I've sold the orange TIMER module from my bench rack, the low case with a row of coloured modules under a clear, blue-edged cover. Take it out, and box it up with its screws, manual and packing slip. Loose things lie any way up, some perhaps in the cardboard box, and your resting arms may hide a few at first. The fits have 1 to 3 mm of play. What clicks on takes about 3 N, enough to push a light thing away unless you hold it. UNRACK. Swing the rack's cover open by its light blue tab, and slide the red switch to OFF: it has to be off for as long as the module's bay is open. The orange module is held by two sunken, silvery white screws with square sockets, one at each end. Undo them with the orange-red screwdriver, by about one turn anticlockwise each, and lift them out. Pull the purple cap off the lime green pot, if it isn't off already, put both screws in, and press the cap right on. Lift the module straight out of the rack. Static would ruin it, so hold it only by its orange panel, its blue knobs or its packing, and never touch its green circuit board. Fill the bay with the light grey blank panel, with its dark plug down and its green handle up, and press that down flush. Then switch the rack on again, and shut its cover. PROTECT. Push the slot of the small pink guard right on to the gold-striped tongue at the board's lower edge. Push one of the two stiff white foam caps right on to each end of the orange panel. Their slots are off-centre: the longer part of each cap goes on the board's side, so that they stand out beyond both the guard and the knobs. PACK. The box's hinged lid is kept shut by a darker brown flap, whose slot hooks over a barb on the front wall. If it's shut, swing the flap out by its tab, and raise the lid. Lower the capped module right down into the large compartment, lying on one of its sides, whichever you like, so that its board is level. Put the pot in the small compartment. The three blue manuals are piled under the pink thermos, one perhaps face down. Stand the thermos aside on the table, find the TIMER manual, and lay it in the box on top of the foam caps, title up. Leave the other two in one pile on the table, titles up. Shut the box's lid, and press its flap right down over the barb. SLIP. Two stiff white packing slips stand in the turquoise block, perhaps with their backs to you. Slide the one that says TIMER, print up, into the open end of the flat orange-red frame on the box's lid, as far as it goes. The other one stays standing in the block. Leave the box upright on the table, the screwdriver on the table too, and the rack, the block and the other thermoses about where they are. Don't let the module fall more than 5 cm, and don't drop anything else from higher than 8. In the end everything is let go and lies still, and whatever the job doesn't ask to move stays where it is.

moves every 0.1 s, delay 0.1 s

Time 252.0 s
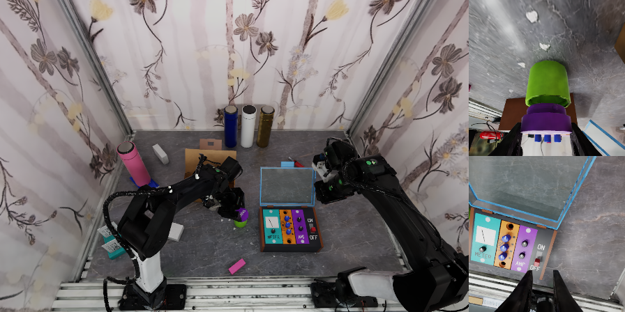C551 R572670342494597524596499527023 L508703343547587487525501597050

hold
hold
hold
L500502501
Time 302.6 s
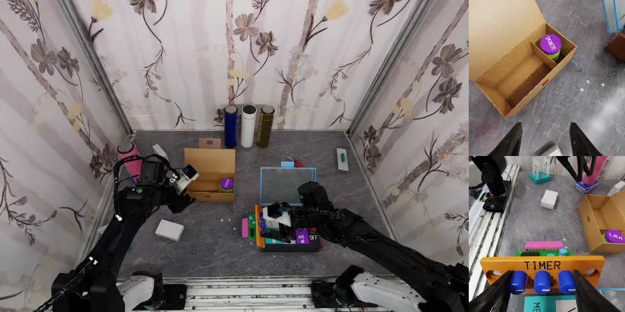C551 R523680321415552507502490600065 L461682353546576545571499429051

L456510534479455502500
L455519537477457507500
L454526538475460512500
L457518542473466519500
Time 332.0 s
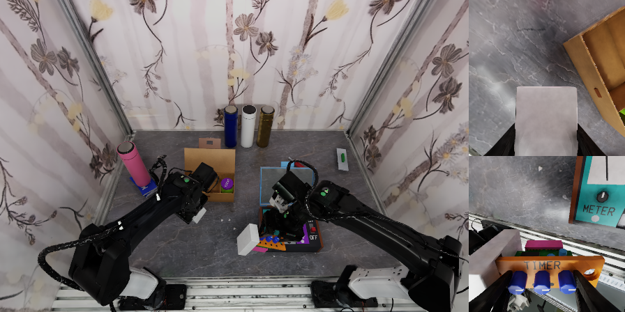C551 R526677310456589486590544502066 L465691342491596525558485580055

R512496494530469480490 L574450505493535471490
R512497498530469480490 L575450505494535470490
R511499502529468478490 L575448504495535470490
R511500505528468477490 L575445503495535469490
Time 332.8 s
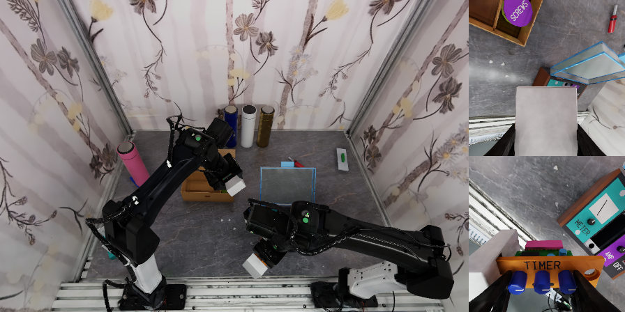C551 R526676302489599513568498573066 L503663353547588507579455540055

R508493521527466475490 L516486487497509491490
R507492523527465474490 L513488491499506492490
R506491528527465474490 L513488494500505492490
R506489531527465473490 L513488496501504493490
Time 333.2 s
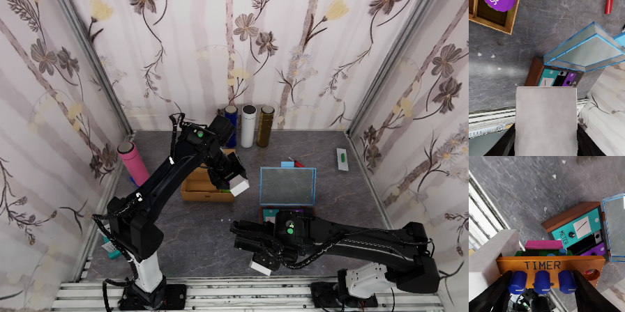C551 R525676305502594533531468590065 L505661350552586500580452536055

R505488534527466472490 L511489498501503494490
R503486536528466471490 L508491500502502495490
R502486539528466470490 L504495501501501497490
R500485541528466470490 L502499502
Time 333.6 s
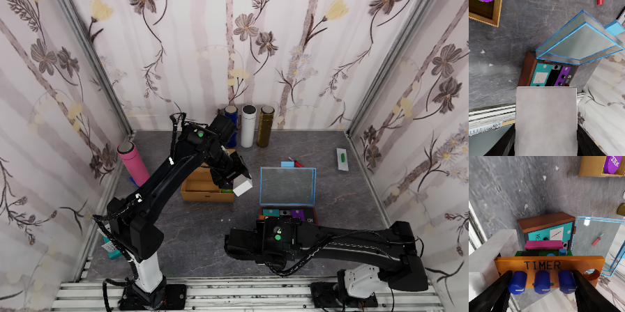C551 R525675311508587549497451587065 L508659349556583498579448534055

R499485545529467468490 L500499502
R499487547529468466490
R500488543527473470490
R500488539524478474490
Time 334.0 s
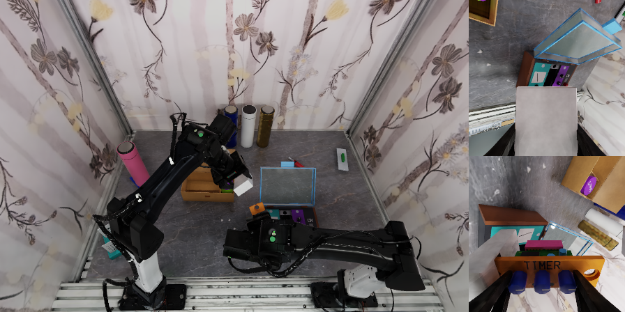C551 R523674321508573568457441568065 L508659349556583498578447533055

R501487528519486482490
R503485519515492489490
R505485512512497493490
R508487510510499495490
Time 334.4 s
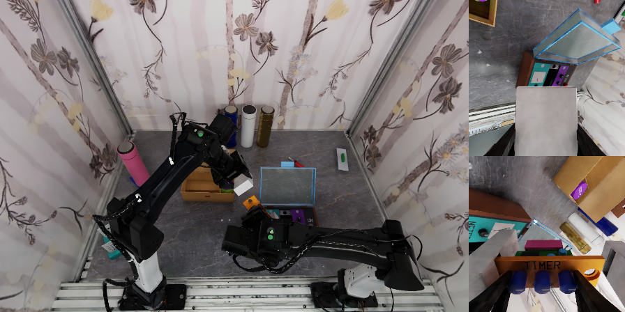C551 R521674327506565576439442554066 L508658349556582499578447533055

R509489509510500496490
R509489508509501496490
R509489507508501497490
R508489506507501499490
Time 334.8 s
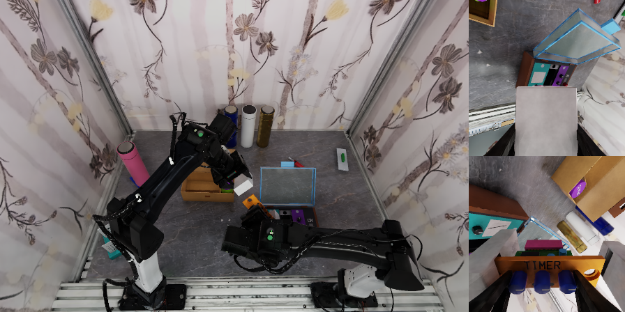C551 R522673328507562578436442551066 L508658349557582499578447533055

R507491504505501499490
R504495503503501499490
R501498501
hold
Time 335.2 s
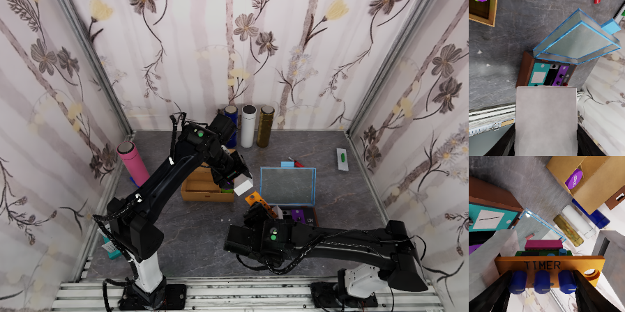C551 R524671330508557581436440548066 L508658350556583499578447533055

hold
hold
R498501500
R498501500
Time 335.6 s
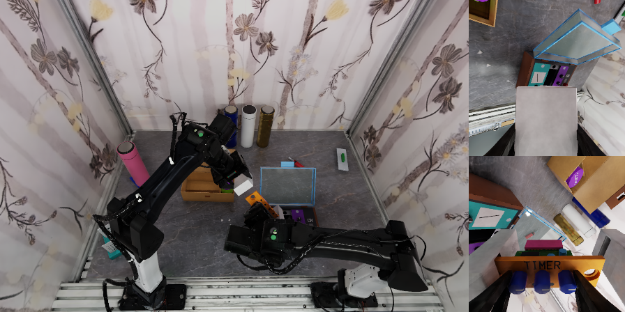C551 R524671330508557582435441548066 L508658350556583499578447533055

R498501500
R498501500
R498501500
R498501500
R498501500
R499502500
hold
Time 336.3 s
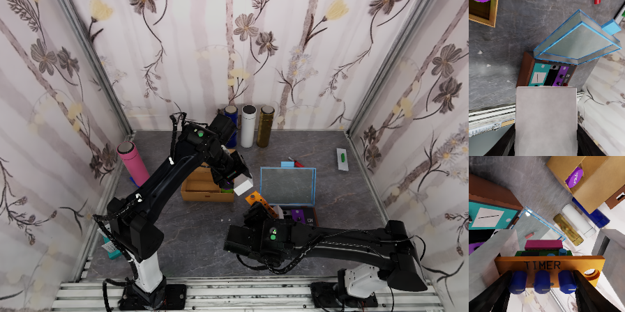C551 R524670330508557582436441548066 L508659350556583499578447533055

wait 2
R495503498499493506490 L498500495505506500490
R491505497498485511490 L495499491509512500490
R487507495497475517490 L492499485516522500490
R481502494496469522490 L488495480521528500490
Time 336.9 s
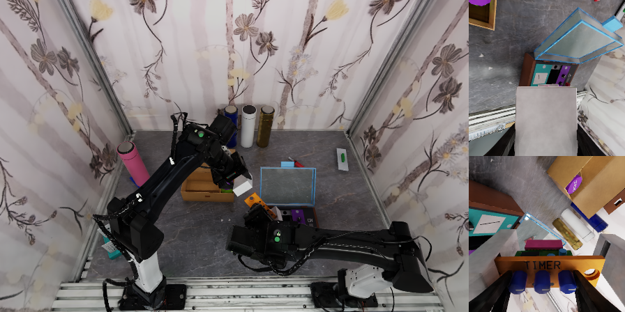C551 R524674329501559581435439545066 L508660349555583498581447526055

R470498494497464527490 L487490476525533499490
R462498493497461528490 L487488475528536498490
R458498491498459529490 L488491475528537498490
R456494489498457531490 L488494476528537499490
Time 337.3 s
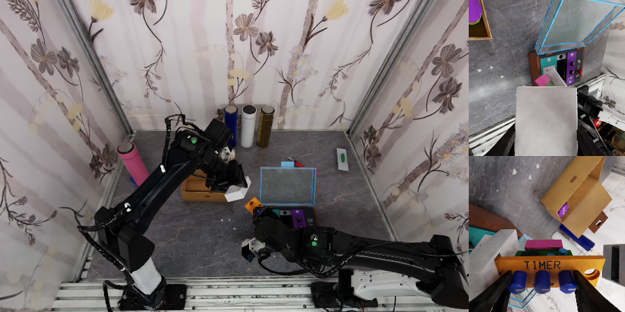C551 R523678329468561572438429533066 L504658343555583499583445490055

R455489486499456533490 L489494477528537499490
R455484483500455534490 L489494477528538499490
R455481480501453536490 L489494477528538498490
R457478478502453537490 L488494476528538498490
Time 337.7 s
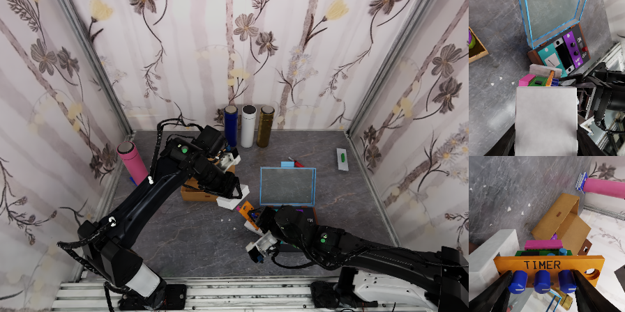C551 R517685329435556552447418521066 L500657336555583500572453449055

R459477476502452537490 L488495476528538499490
R462475473503452538490 L489495476528538499490
R467470471505455537490 L489495476528538499490
R473467470507458535490 L488497475527538499490
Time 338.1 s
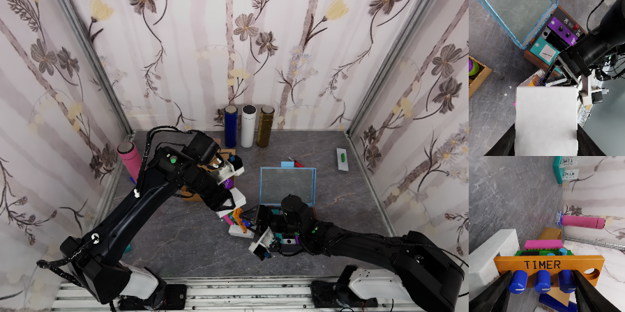C551 R507690329408536517467407515066 L496656329556583501543472414055

R483463472508468529490 L489497478524534499490
R491463476509478522490 L491498479521531500490
R496465480509485516490 L494499484514521500490
R499473484507489511490 L496501488508513500490
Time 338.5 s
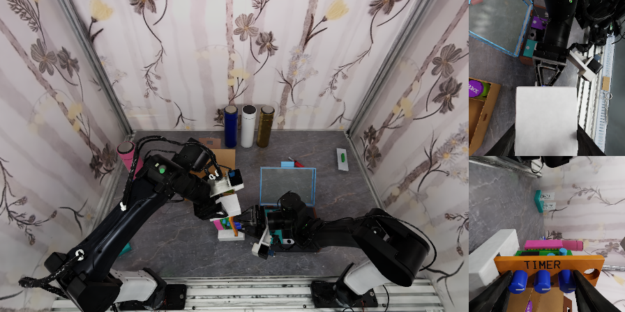C551 R503685325402518499482402507066 L494654325557582503515493401055

R500481486505492508490 L497502491503507500490
R500484489504494507490 L498502493501504500490
R501486491504495506490 L498502493
R501491493503497504490 L498502493
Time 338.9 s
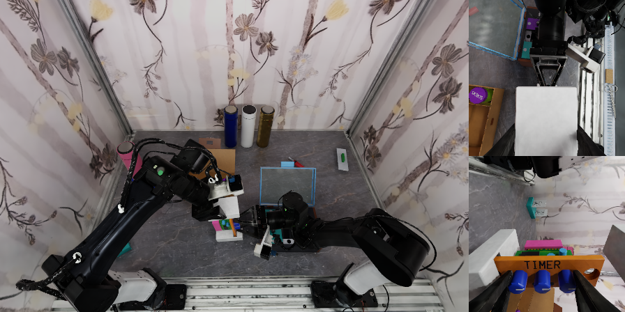C551 R502682323401512494487401504066 L493654324557582503510496401055

R501495495502498502490 L498501493
R501497498 L499499495
L500499497
hold
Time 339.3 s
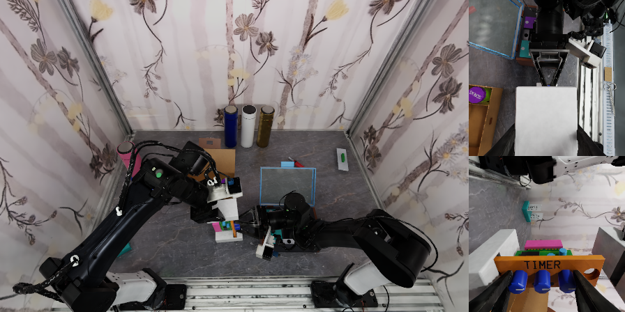C551 R503680322401510492490401502066 L493654323557582502509496401055

R500502500
R500503501
R500502501
R500502501
hold
R500502501
R500501502
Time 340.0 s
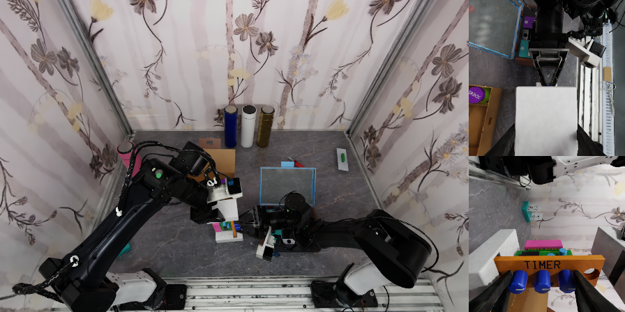C551 R503680322401510492490401502066 L493655323557582502509496401055

R500501502
hold
hold
hold
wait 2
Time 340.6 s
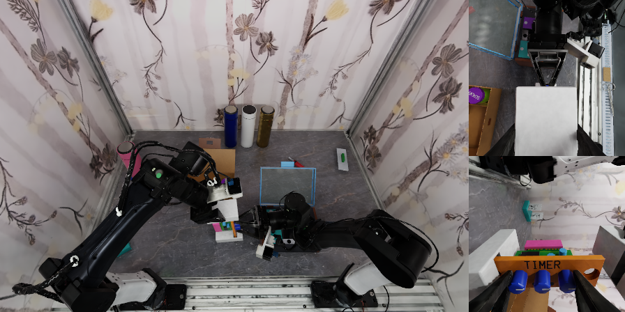C551 R503681322401511492489401502066 L493655322557582502509496400055

hold
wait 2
L501504501502501499490
L502507502503502498490
L503508502504502497490
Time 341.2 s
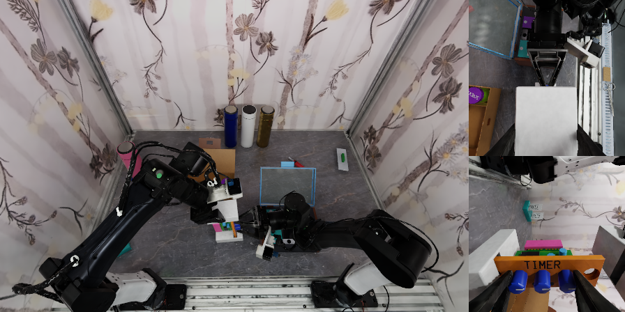C551 R503681322401511492489401502066 L493657322556583501509495401055

L504505503505502497490
L504503504505502497490
L504502504505502497490
L504503504504501498490
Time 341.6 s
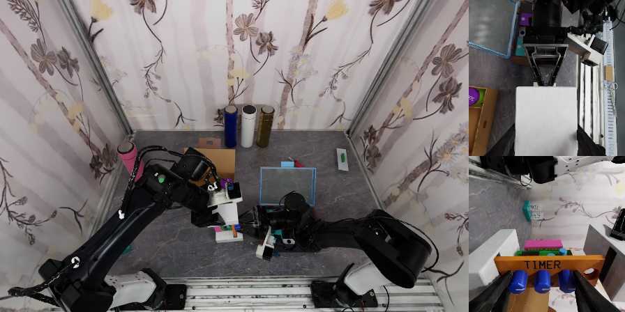C551 R503681322401511492489401502066 L493659322557582501508496400055

L503503504504501498490
L503500504503501498490
L502498504503501498490
L502496504503501498490
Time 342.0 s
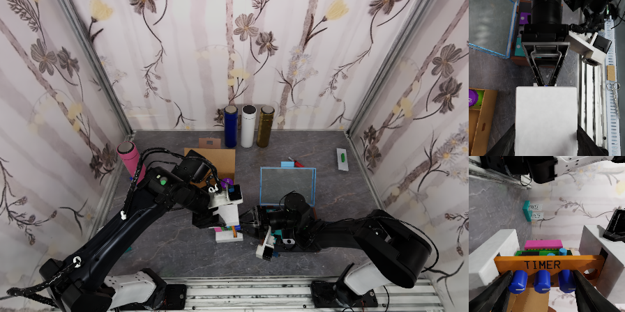C551 R503681322401511492489401502066 L494661322558582501507496400055

L501497503503500498490
L501497503503500499490
L501497503503500499490
L501497503
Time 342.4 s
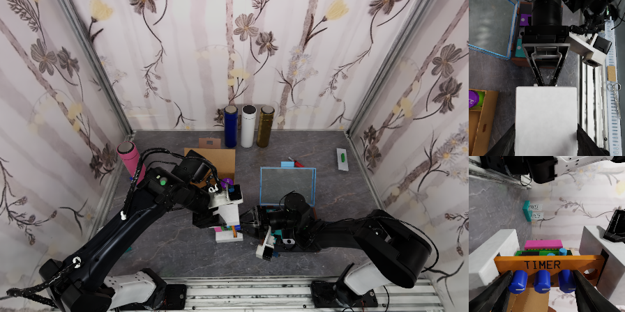C551 R503681322401511492489401502066 L494661322558581502507497400055

L500497502
L500498502
hold
hold
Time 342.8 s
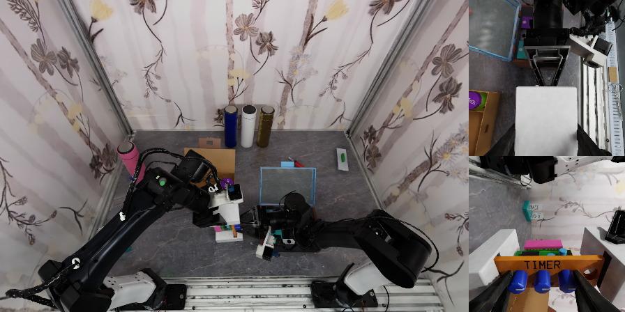C551 R503681322401511492489401502066 L494661323559581503507498400055

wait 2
L499501501
L500502501
L500505501
L500508500
L500509499
L500509499
L501507500
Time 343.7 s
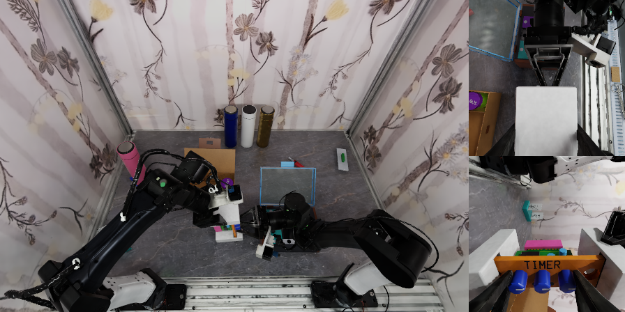C551 R503681322401511492489401502066 L494662323559581504507499400055

L500506499
L500505499
L500504499
L500504499
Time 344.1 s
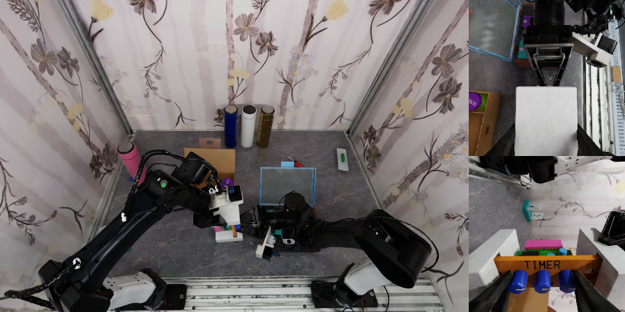C551 R503681322401511492489401502066 L494663323559581504507500400055

L500504499
L500503499
L500502499
hold
hold
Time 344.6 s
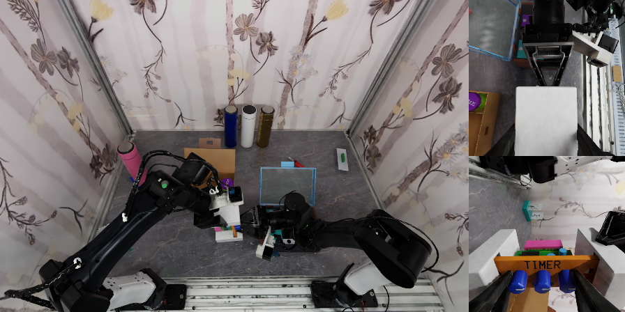C551 R503681322401511492489401502066 L494664323559581503507499400056

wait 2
L500502500
L500503500
L500506500
L501509500
L501509500
L501511500
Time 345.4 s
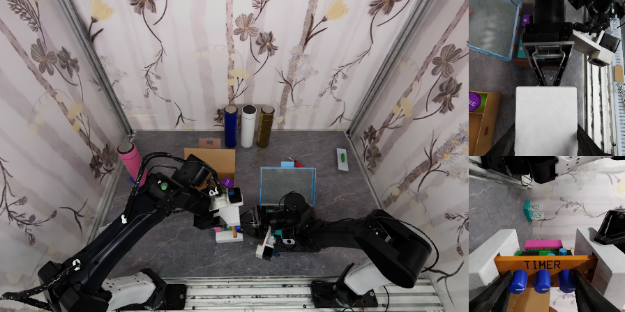C551 R503681322401512492488401503066 L494664323559580505507501400056

R500498500 L502512500
R500498500 L502511500
R500498500 L501509500
L501508500
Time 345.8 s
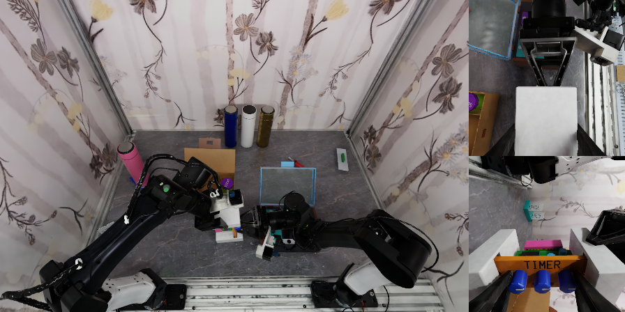C551 R503681322401511492488401503066 L495667323559580504507500400056

L501508500
L501508500
L501508500
L501508500
